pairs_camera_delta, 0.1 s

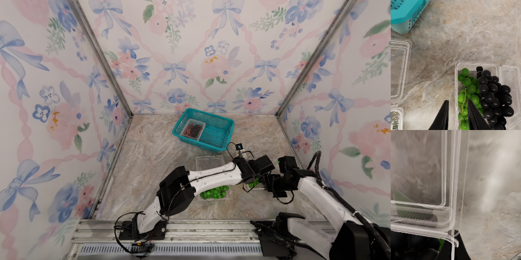R 368 303 729, -16 52 84, 3 85 -52, 2. L 244 180 717, 25 3 97, 94 -24 -23, 23. Camera 797, 0 -63 -78

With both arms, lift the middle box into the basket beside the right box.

R: position x=+0 y=+0 z=+0 grip=-2 | L: position x=+12 y=+20 z=+35 rotation rx=-0.4 ry=-0.3 rz=+0.4 grip=+1
